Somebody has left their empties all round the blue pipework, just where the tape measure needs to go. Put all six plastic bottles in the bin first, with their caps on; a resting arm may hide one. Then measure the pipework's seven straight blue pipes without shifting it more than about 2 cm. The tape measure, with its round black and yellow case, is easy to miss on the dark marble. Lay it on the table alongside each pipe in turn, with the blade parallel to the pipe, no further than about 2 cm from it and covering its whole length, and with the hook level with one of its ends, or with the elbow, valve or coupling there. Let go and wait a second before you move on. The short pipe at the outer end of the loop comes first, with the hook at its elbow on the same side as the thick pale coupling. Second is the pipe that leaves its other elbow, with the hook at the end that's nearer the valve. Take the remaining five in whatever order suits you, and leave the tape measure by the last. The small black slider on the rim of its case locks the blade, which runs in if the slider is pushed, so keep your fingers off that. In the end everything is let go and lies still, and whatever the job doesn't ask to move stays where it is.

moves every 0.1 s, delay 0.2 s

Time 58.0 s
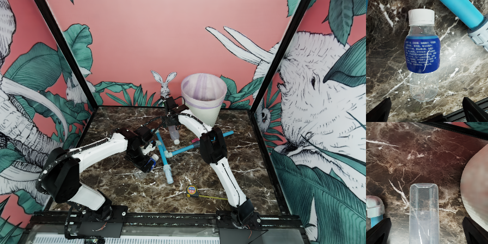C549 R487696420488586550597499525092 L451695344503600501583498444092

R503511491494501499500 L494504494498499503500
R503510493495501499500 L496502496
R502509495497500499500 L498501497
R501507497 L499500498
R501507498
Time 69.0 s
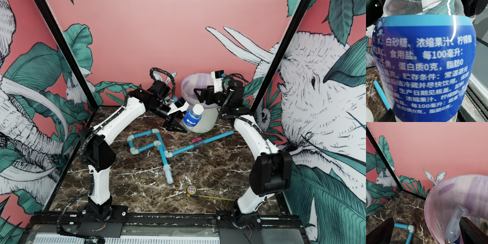C549 R524624404433510573573526563084 L508634361587535465463499407059

R507496413522474507500
R505499418520478503506
R503502423517482501506
R488501438514486500505
R475502453510489501500
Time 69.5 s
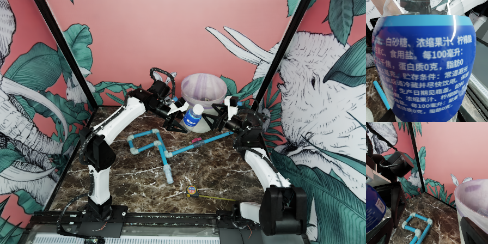C549 R529625371417487554553511584089 L508634361587535465463499407059

R458501479504490500500
R447504500499491500500
R454505516496497499500
R465502523496502499500
R478504521496504498500
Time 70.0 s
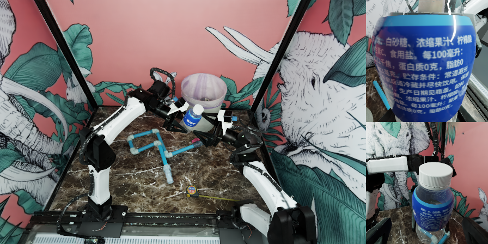C549 R510622357408482533534500594091 L508635361587535465463499407059

R484501516497504499500
R490504515497503499500
R493508514496503499500
R496509514495503499460
R497507512495503499460
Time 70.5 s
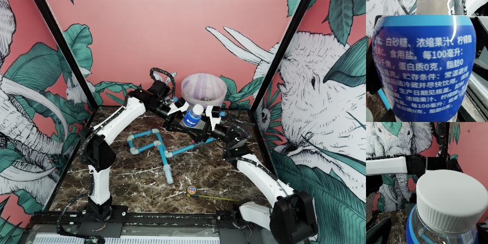C549 R506620359408482535535499594091 L508635361587535465463499407059

R496507509496501499463
R493507504496498498477 L499499502
R494507504496498498478 L499499502
R495507502496498499478
R496507501497499499490
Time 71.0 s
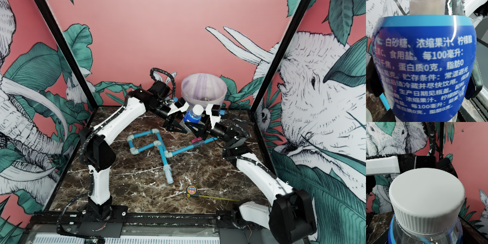C549 R507620362409482538539500592059 L508635361587535465463498407059

R497507501497499499490
R497507500
R498506501
R498506500 L502499500
R498506500 L502499500
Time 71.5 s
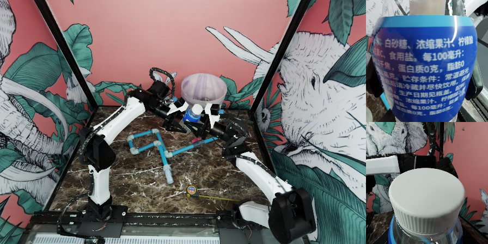C549 R506621363409483538539500592058 L508635361587536465463497407059

R498506500 L502499500
R498505500 L502498500
R498505500 L502498500
R498505500 L502498500
R498505500 L502498500
R498505500 L502498500
R499505500 L502498500
R498505500 L502498500
R498505500 L502498500501500499535
R498505500 L502498500501500499535
R499504500 L501498500500500499526
R506496502502502501490 L496501501
R507492501504503502490 L494502501
R506492500504502502490 L495502500
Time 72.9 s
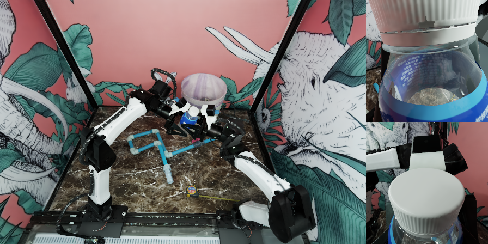C549 R503624362407487535535505593058 L510634360587535465462500407092

R523501493500500501490 L495502500
R539511486495499501490 L495502499
R559502499492509502490 L497501499
R566488514492519503490 L498500498
R554474538492523503490 L499498498
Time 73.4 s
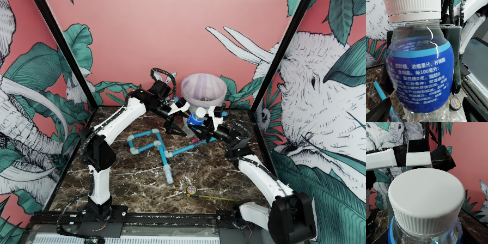C549 R516626361410487542541507591058 L509635361587535465463498407092

R539469556490523503490 L500498498
R523467571489522503490 L496513497491491515500
R516473580488522503490 L493528494481482530500
R513479582489523501490 L492536489475475542500
R511480583490524500490 L491536483473472546500
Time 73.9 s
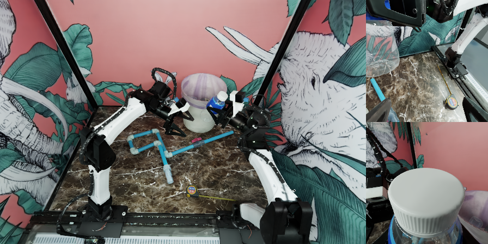C549 R532612381426487566564514575058 L508638361585541467469488406092

R509484582492525497490 L492533481476470547500
R510486582493525496490 L491530484480467547500
R510505581491526492490 L491532489485464548500
R511523580488526490490 L492538492488461549500
R511550570481524486490 L496544497495457546500
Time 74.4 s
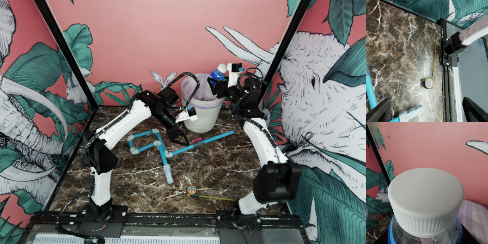C549 R535604417448497586584518551058 L507649351559576475520455413092

R512567560476523483490 L498545500501454544500
R515575543472520480490 L500543500510451538500
R515574530470518479490 L503542501517449533500
R514562520473514480490 L501544497524447526500
R512552514476511481490 L499545495530446520500
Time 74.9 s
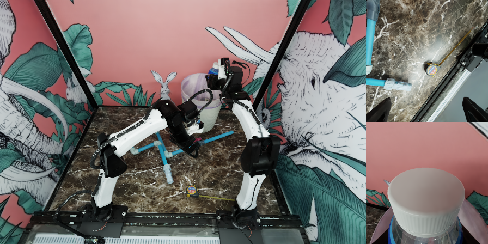C549 R539626437471528591596514526058 L509663343526596493570476433092

R508538511483507485490 L498543493537447513495
R505528509488504488490 L501531494544449504495
R502518505492502492527 L508523495549454496495
R499509502496501495527 L513522495552458491500
R498503500498500497521 L516529494549466488500
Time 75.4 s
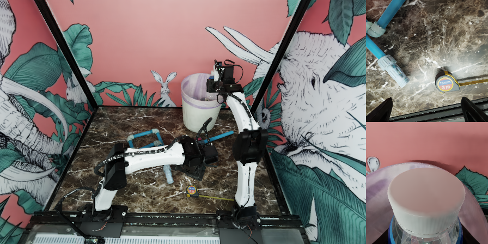C549 R543639442485551585599503515063 L509685330495595532596513476087

R497502500 L515540491546472489500
R496501500 L509538493537480492500
R496501501 L508527496531486492500
R496502501 L504510504523492494500
R498502502 L502498509517495496500
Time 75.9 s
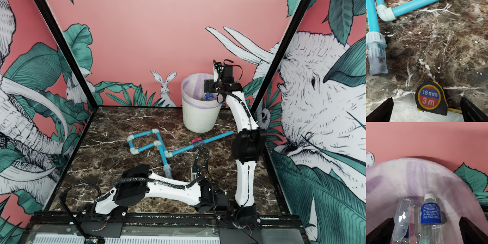C549 R543640442486552584599502515084 L515701320489575565599507509086

R500503501 L500493512513498498500
R500502501 L499493511511499500500
L499494510510500501500
L498494509510501502500
L498495508509501503500
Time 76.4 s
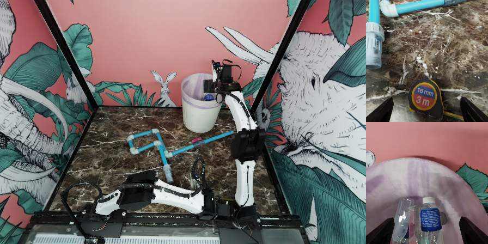C549 R542640442487553584599501515084 L516701321490571570599499515086

L498497506507501504500
L498499505505501503500
L499498503503501502500
L501496501
L501497500
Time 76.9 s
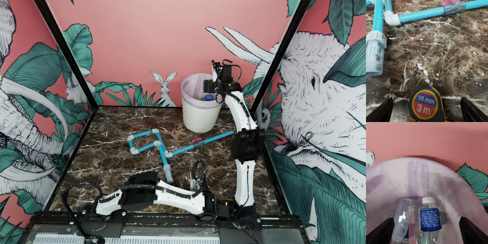C549 R542640442487553584599501515084 L515701323489565575599501514086

L501498499
L501498499
L501499499
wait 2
L503509498499500497500
L505519497499501495500
L503527497499501496500
L499533498499500499500
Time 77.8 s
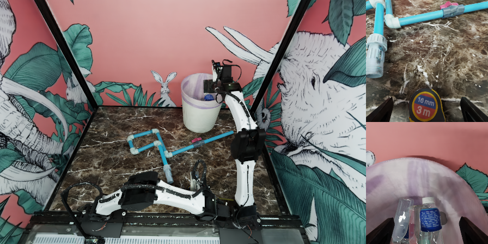C549 R542640442487553584599501515084 L516702323490565576599499514086

L498530498499500501500
L497528498
L496521498
L496515498
L497511498
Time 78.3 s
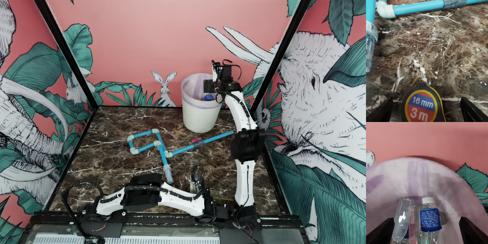C549 R542640442487553584599501515084 L516709323490565575599498514086

L496511498
L496511498
L496511499
L496509499
L498507498
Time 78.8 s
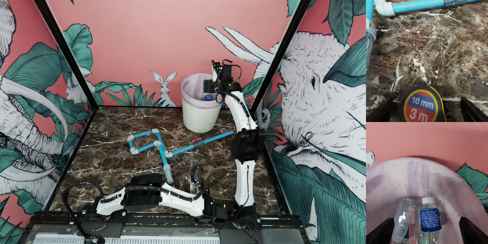C549 R542640442487553584599501515084 L516710323490565575599498514086

L499504499
L500502499
hold
hold
hold
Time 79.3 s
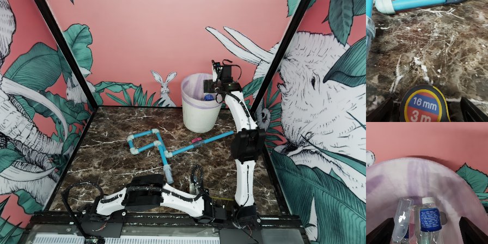C549 R542640442487553584599501515084 L515711323490565575599499514086

hold
R505494480496499498500 L499500499499500501460
R510487459492498496500 L499500499500500501460
R521481436490500497500 L492486496497500505477
R531471417491502499500 L485473494495499509486
R539474409492505501500 L489456501487498507486
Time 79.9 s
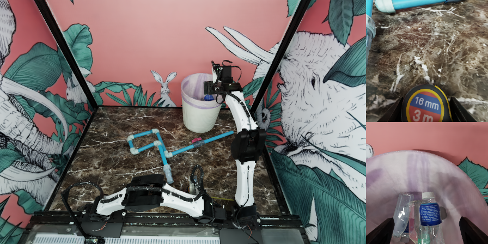C549 R543642436487560579599500516084 L515712323490565575599499514059

R545484410492507501500 L498440509481496501486
R545508413488508501500 L490434525476500499490
R541528416485508500500 L474434541473504500490
R538538417483509500506 L451448547472511504490
R537539416483509500506 L442465545471516506490
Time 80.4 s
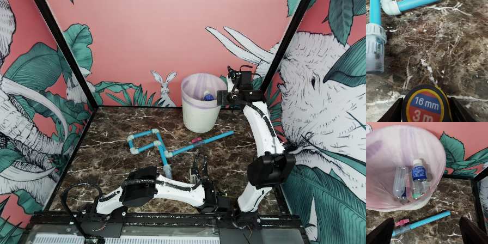C549 R558636401494567574600500508084 L511699328483580558598509516059

R538534417485511500506 L442480544472518503490
R538532417487512500500 L450486546472518497490
R533530425488512500500 L454487550476516490490
R529529434489512500500 L457485553479515485490
R521524450491510500500 L458484555484515481490
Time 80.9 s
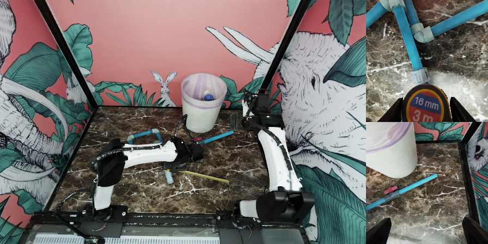C549 R572647371504578562600500493092 L485692350480595526598520502059

R516523461492508500500 L459484557488516478490
R509517475493505501500 L458484559495517475490
R505514484494503501500 L459482561500518473490
R502512489495501501500 L459480563507520472490
R501511491496501501500 L460479566512522472490
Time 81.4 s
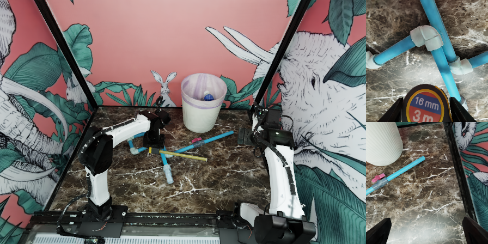C549 R578651359510581557599500483092 L457692376502600503600498492059

R501511491496501501500 L462478571518523473490
R501510491496501501500 L462480574523524475490
R500509492497501500500 L461482573527526477490
R500505494 L460481572530527479490
R500502497 L460478572534528482490
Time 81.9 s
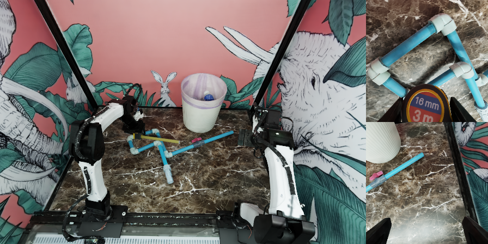C549 R578653357510583555598500482092 L435693398530595510593473473059

L459476572538528484490
L460476569540528487490
L459476568542528488490
L457481569543526492490
L455485570544523495490
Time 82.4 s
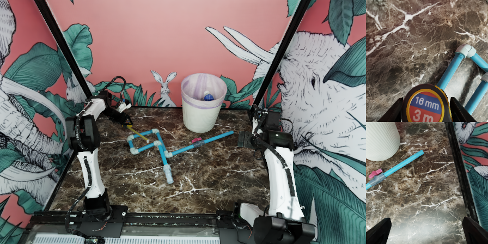C549 R578654356510583555598500482092 L416695419548584526579472445059

L462496560538519498490
L470504552533515499490
L486504535524511498490
L497501524518508497490
L503486518515506497490
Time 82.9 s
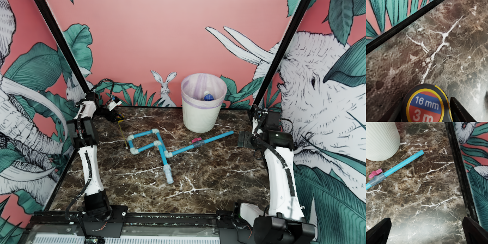C549 R578654356510583555598500482092 L399707438556573540567490426059

L503475518515504497490
L503473517514503497490
L503473516513503496490
L503474515512503496490
L503474514512503496490
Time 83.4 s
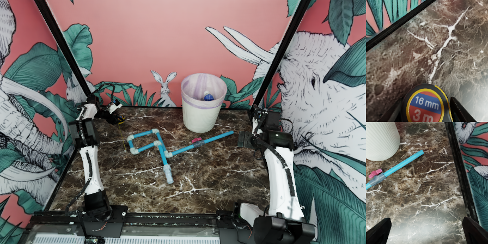C549 R578654356510583555598500482092 L399710439557572540565492424059

L503476513511502497490
L502480510508502498490
L501484506506501498490
L500487504504500499490
L501494501
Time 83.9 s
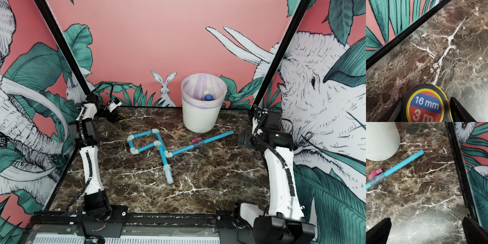C549 R578654356510583555598500482092 L400705442560566545563497422059

L500496499
L500497498
L500497497
L499496498
L499494499
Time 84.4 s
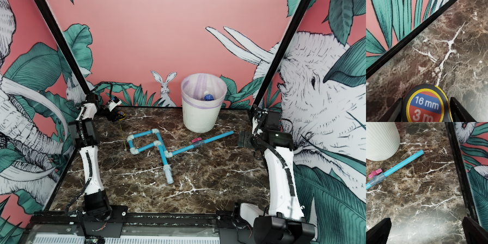C549 R578654356510583555598500482092 L400705442561565545562497422059

L499493501
L499495501
hold
L499502500
L499503500
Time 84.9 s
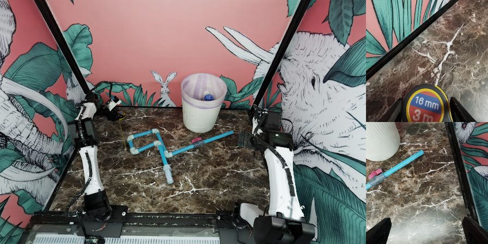C549 R578654356510583555598500482092 L400703442560565546562498422059

L499503500
L499502500
L499502500
L499502500
L499502500
L499502500
L499502500
L499508503502499501490
L500514507504498501490
L502520505503498501490
L502517505
L501509505503499502490
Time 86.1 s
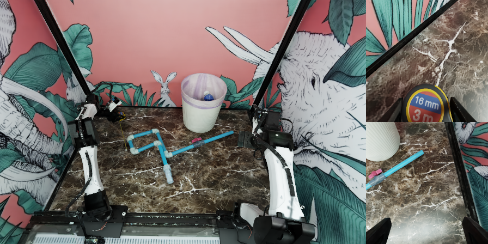C549 R578654356510583555598500482092 L400709442560564547564497423059

L500506505
L500504503
L501502502
hold
hold
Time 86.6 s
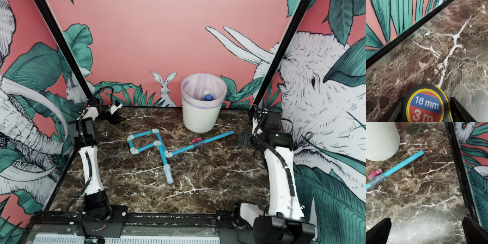C549 R578654356510583555598500482092 L400711443559564549564499423059

hold
hold
hold
hold
hold
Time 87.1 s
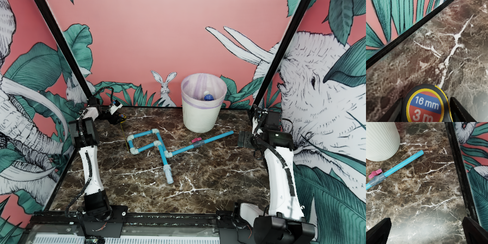C549 R578654356510583555598500482092 L400711443559564549565500424059

hold
hold
hold
hold
L500500500499500499526
L500500500499500499526
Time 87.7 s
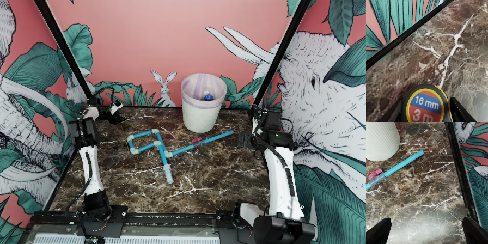C549 R578654356510583555598500482092 L401711443559564549564500424059

L500499500499500500519
hold
hold
hold
hold
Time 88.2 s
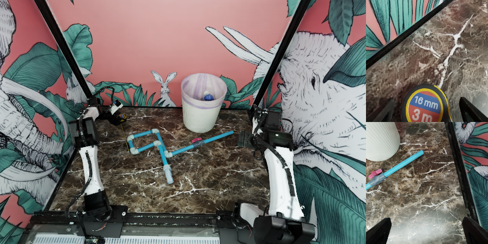C549 R578654356510583555598500482092 L401711443559564549564500424084

L500503499
L500504499
L500504499
L500504499
L500504500
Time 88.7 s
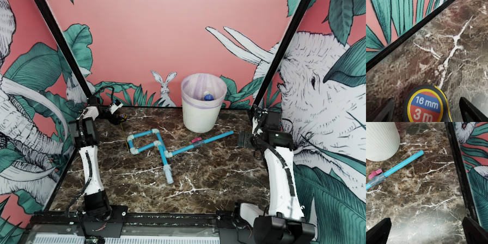C549 R578654356510583555598500482092 L400710443558565549564500423084

L500504500
L500504500
L500504500
L500503500
L500503500
L500503500
L499503500
L500503500
L499503500
L499503499
L500503499
L500503499
L500503499
L500504498500501500500
L500506497501502501500
L500506497
L500505497
L500506496
L500506496
L500506496499500500461
L500504497499500500461
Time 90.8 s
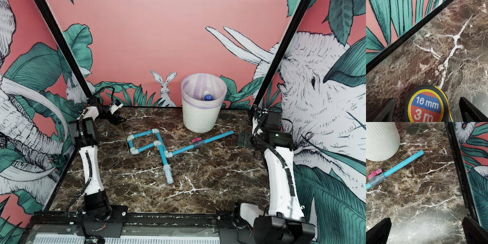C549 R578654356510583555598500482092 L401711443559565549563501423075

L500503498499500500479
L500502497499500500486
L501502498499500500486
L501502498499500500486
L498491491495499499490
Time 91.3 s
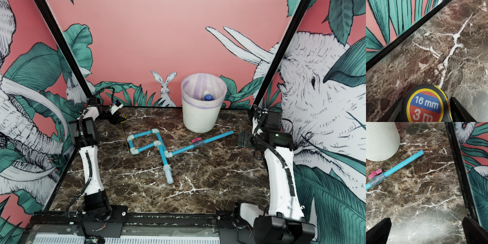C549 R578654356510583555598500482092 L401711443558564549563502423059

L494479484490498499490
L482454488492490504490
L469427496495483510490
L465421490495471513490
L466417482496463513490
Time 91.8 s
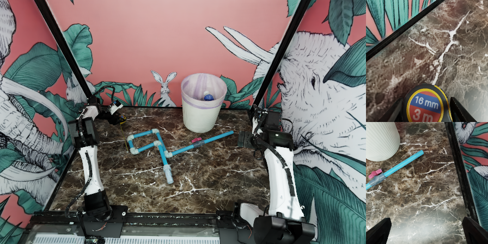C549 R578654356510583555598500482092 L397707439552573545569496428059

L473429472496456512490
L476445473499452511490
L475461477503449510490
L478469479506448509490
L478467482513447508490
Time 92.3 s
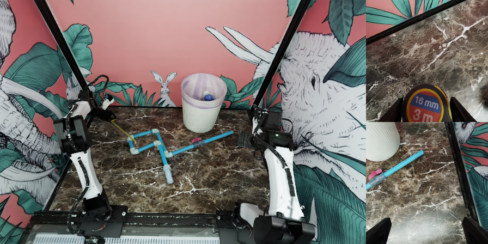C549 R578654356510583555598500482092 L390693422515585550595501469059

L475460485519446509490
L474455487526446509490
L473452490532446508490
L479460491536451506490
L484468491538456504490
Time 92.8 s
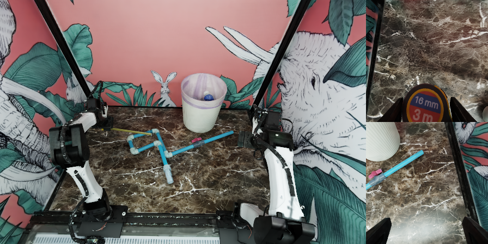C549 R578654356510583555598500482092 L388693407476581554596511525059

L489492493531467503490
L491510497525475502490
L490513504519483502490
L490511510514488502490
L490497516513492502490
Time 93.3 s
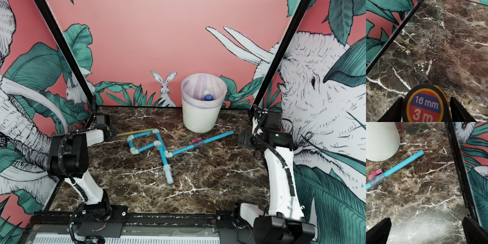C549 R578654356510583555598500482092 L388703396459573555585508553059

L491487518512494503490
L492483516511495503490
L492485513509495503490
L493487511508495503490
L493488510507495503490
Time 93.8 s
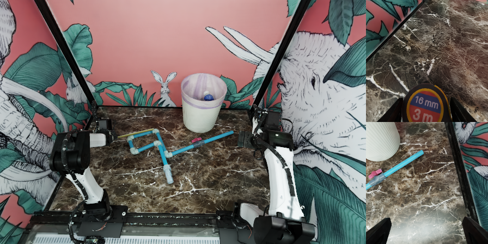C549 R578654356510583555598500482092 L387705398457570557583505556059

L494489510506496502490
L496490508505497501490
L498491508504498501490
L499492507503499501490
L500493506
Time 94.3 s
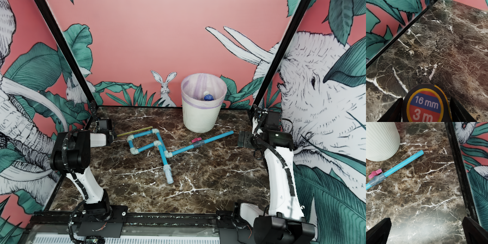C549 R578654356510583555598500482092 L386704399453567558580504560059

L500495505
L500497503
hold
hold
hold
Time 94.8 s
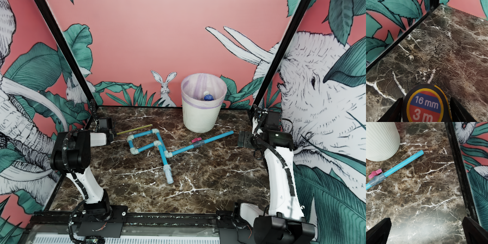C549 R578654356510583555598500482092 L385702401453565559580503560059

hold
L500506500503500499490
L500511500506500498490
L501519498505500498490
L502527492501500497490
L503527491499501497490
L503522491498501498490
